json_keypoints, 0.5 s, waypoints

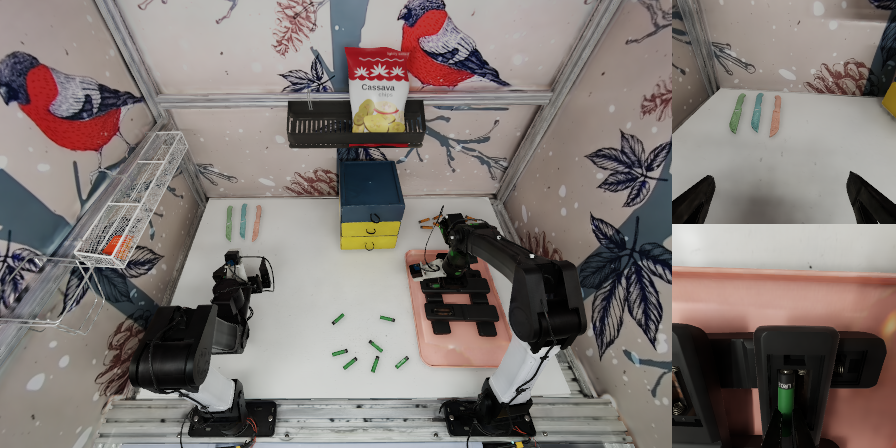R 335 -259 58, 2 3 -100, 100 0 2, 9. L 371 318 120, 98 6 -18, 7 -100 2, 95. Camera -116 53 880, 64 1 -77, 0 -100 -1
{"right": {"points": [332.7, -262.4, 177.5, 320.6, -258.9, 57.3, 349.6, -258.9, 57.9]}, "left": {"points": [253.4, 310.4, 142.1, 375.0, 260.5, 121.2, 367.2, 375.2, 118.6]}}

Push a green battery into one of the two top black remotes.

{"right": {"points": [332.7, -261.9, 177.3, 313.2, -258.5, 56.9, 357.2, -258.5, 57.8]}}
